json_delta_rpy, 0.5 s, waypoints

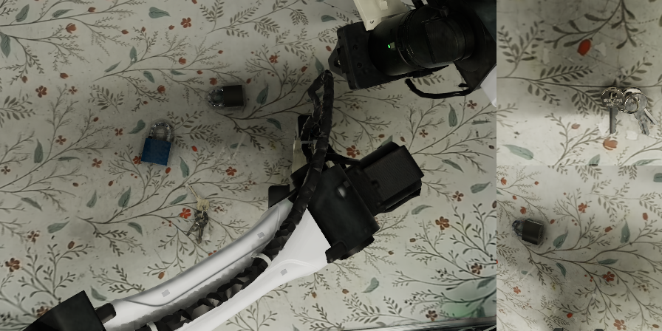R 375 -143 167, 21 33 -92, 25 -93 -27, 18. L 212 -92 53, 11 -2 -99, -8 -100 1, 16. Camera 164 8 760, 16 -4 -99, -9 -100 3

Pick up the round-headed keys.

{"left": {"position": {"x": -23.3, "y": -20.2, "z": -3.0}, "rotation": {"roll": 2.1, "pitch": 6.3, "yaw": -0.5}, "grip": 0.17}}
